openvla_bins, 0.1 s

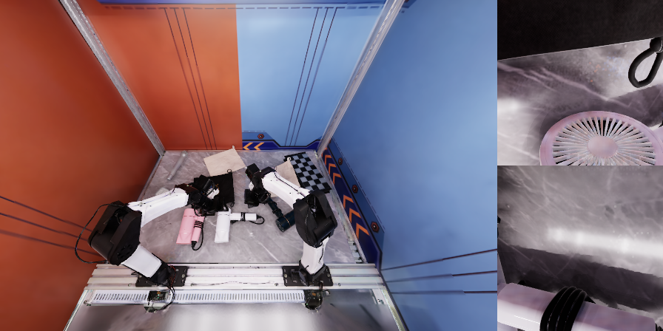R 4 204 762, -32 70 64, 95 22 24, 0. L -149 237 774, 49 56 67, 87 -34 -36, 84. Camera 793, -1 -65 -76

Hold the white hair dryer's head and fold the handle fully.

128 127 128 128 128 128 0 129 129 129 128 128 128 232
